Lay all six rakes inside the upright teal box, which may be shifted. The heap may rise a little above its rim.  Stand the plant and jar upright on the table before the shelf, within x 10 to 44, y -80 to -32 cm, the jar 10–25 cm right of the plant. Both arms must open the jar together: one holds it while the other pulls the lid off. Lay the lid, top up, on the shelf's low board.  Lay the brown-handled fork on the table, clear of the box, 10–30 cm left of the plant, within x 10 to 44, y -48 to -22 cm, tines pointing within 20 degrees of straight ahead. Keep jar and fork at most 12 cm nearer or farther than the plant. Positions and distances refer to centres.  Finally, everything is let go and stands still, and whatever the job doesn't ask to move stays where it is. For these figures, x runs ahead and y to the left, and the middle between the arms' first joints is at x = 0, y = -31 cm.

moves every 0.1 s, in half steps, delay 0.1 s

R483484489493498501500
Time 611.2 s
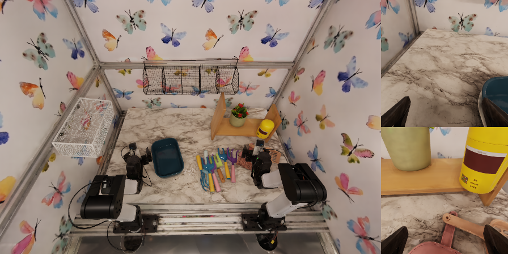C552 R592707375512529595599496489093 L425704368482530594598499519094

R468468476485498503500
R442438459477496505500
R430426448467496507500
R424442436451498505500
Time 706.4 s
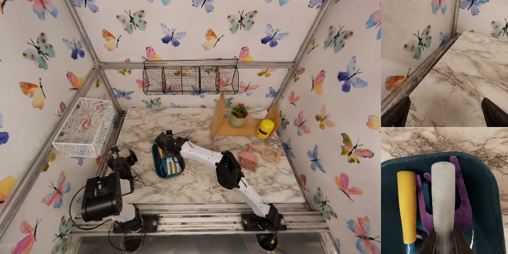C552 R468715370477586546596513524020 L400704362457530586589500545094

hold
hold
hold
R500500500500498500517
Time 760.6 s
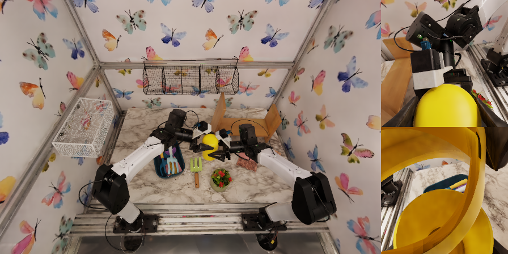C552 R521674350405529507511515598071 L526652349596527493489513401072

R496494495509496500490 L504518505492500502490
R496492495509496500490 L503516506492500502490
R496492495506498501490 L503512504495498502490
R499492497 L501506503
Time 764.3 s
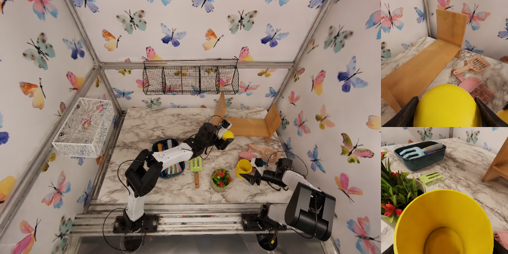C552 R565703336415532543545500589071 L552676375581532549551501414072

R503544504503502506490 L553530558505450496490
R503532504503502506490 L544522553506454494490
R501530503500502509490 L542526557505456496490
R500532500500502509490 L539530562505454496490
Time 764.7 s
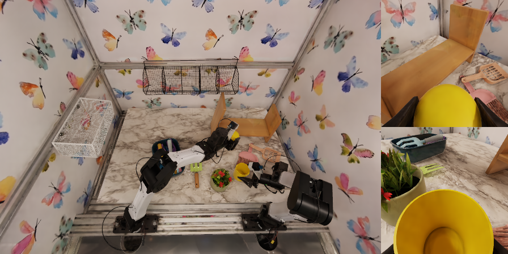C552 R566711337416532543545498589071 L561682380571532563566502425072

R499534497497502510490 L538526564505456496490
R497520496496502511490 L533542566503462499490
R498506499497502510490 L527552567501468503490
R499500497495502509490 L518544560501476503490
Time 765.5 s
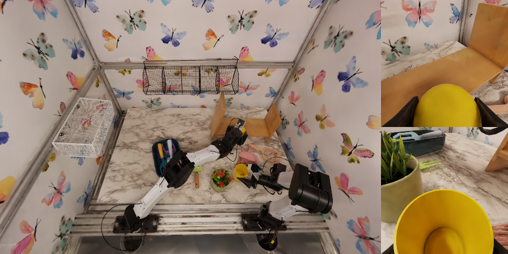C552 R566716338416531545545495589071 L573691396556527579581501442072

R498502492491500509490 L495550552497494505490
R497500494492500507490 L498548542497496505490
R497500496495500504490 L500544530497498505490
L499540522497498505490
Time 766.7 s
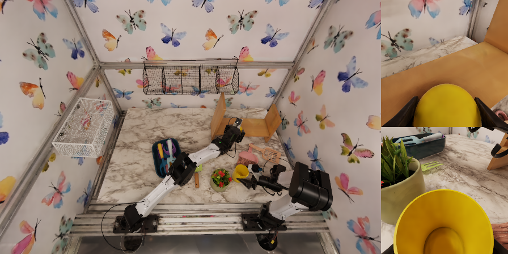C552 R565716336415529544546501589071 L573701405552529580584502445072

L498512512
L496516511
L494520511
L495522509
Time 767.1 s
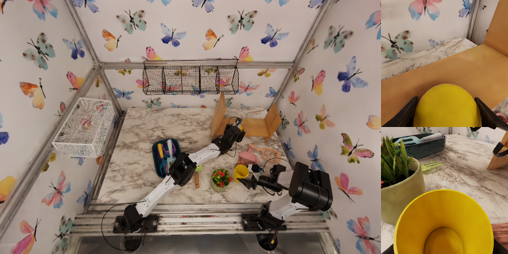C552 R565716337415529544546501589071 L574701406552528580584502445072

L497514505
hold
L501494498
L501492498
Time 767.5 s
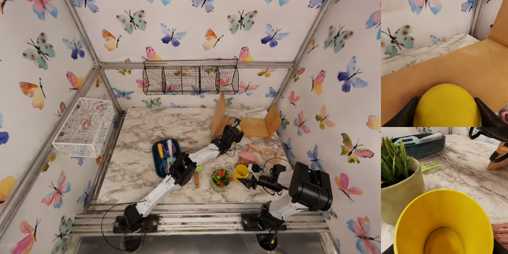C552 R566716337415529544546500589071 L573704407552530580584502445072

L501492498
L501492498
L501494498
L501492498
L501494498
L501494498
L501494498
L501494498
L501494498
L501494498
L500494500
L501494498
L501494498
L501494498
R500500500500500500518 L500496500500500500515
R500500500500500500518 L500494500500500500515
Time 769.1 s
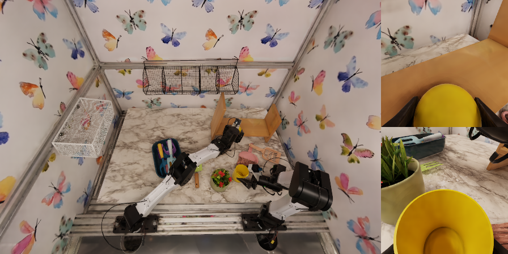C552 R566716337415529544546500589071 L573704407552529580584502445072

R500500500500500500517 L500494500500500500514
L500494500
L500496500
L500494500
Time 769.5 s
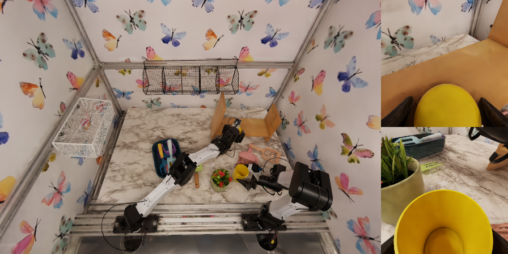C552 R566716337415529544546500589088 L573704407552530580584502445086

L500496500
R502472496 L491482484
R505446496 L483468468
R506420494 L477454458
R504412489 L482434458507500492500
R499412481491498504500 L488434455507500490500
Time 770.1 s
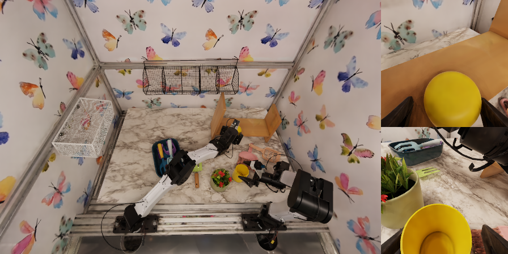C552 R568705339416529546546494588088 L568701402551534579583504445086

R495440477487498507500 L495454468507498492500
R494426478480500496500 L491450459507498492500
R492406477474500486500 L481442447506496494500
R492396485472500469500 L468426433502502496500
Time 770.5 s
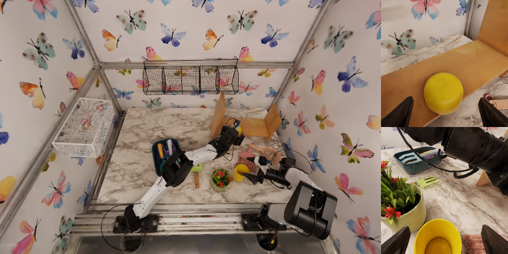C552 R568691338417532545546494589088 L566695394553533578582504443086

R491410484463502464500 L466396429503508495500
R489446478450506462500 L456390442501520494500
R495464479446510457500 L448408453496530498500
R501466482448512453500 L450440459493540505500
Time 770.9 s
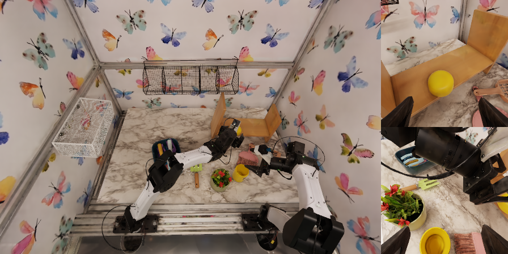C552 R566676339423549541542492590088 L561678384558530576579502439086

R506462485453512449500 L447468469489544512500
R512486486461514463500 L465502481489534512500
R517510486470514475500 L486522483490524510500
R519528483476514485500 L504536484493516510500
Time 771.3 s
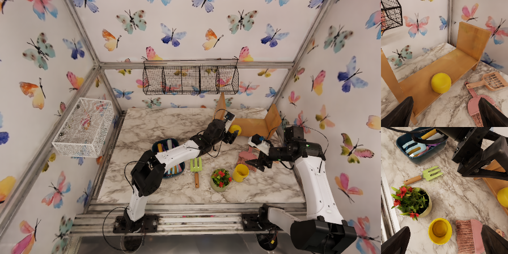C552 R564667338434568533542497591088 L553666381569531565568502427086

R515522490484510491500 L507542488493510508500
R510516494490506493500 L507534492494506506500
R509512496494504494500 L505528496495504504500
R505510498496502495500 L503522499
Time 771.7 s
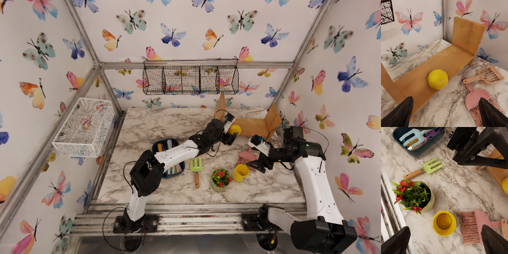C552 R566669337439573531546501589088 L553668379571534561565502424086

R503508499 L502520501
R502506501 L502518501
R500504500 L504516502
L503516504
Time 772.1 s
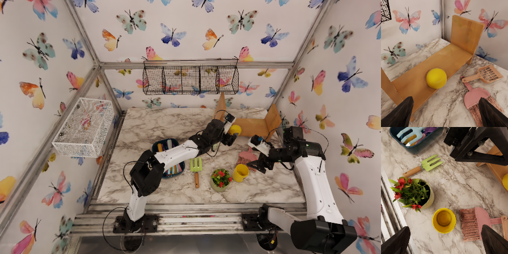C552 R567670337440574530547502588088 L553669379572534560564501423086

L501514503
L501512503
L502508501
hold
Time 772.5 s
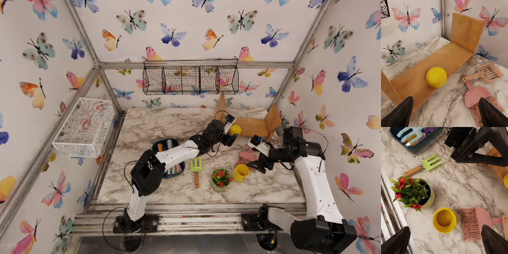C552 R567670337440574530547502588088 L553670379572536560564501423086

hold
hold
hold
hold
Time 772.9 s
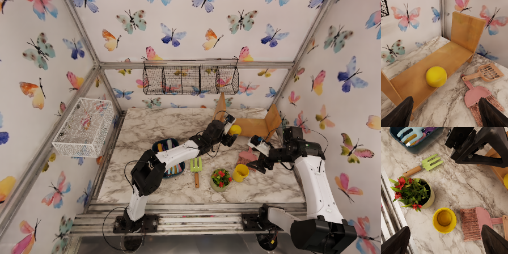C552 R567670337440574530547502588088 L553671379572536560564501423086

hold
hold
hold
hold
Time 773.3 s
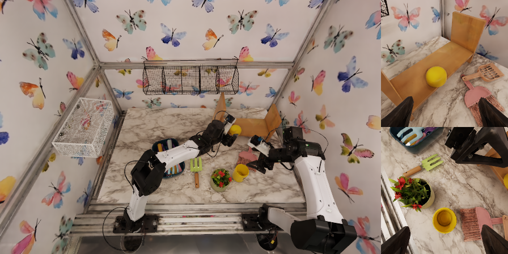C552 R567670337440574530547502588088 L553671379572536560564501423086

hold
hold
hold
hold
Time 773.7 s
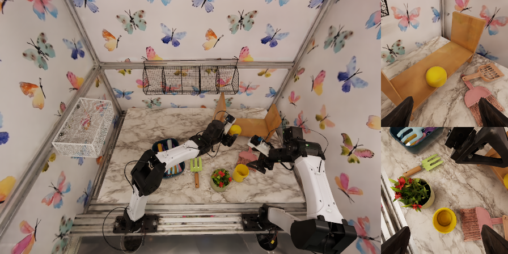C552 R567670337440574530547502588088 L553671379572536560564501423086

hold
hold
hold
hold
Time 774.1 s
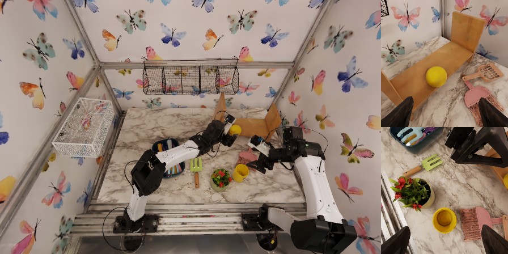C552 R567670337440574530547502588088 L553671379572536560564501423086

done
